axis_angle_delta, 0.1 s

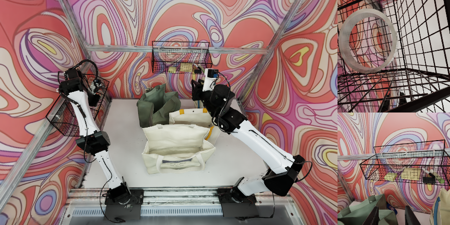R 398 -62 472, 95 30 1, 30 -94 -16, 35. L 431 492 296, 44 14 -89, -21 -94 -26, 10. Camera -119 80 886, 63 -2 -78, -1 -100 1

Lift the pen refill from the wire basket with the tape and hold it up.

right rotation: 0.55 -0.81 -0.20 0.1; gripper: 3.6
left position: -0.5 -0.1 -1.6; rotation: -0.53 0.84 -0.13 3.8; gripper: 1.0
